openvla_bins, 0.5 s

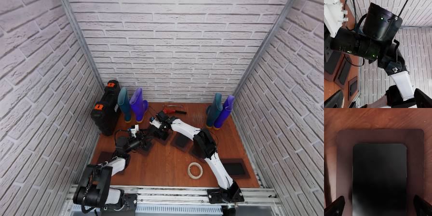R -25 182 1028, -36 40 84, 55 -64 54, 93. L -68 163 809, 84 -42 35, 0 -64 -77, 93. Camera 936, 1 -64 -77

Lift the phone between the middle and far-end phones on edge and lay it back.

128 129 128 128 128 128 255 128 128 128 128 128 128 255
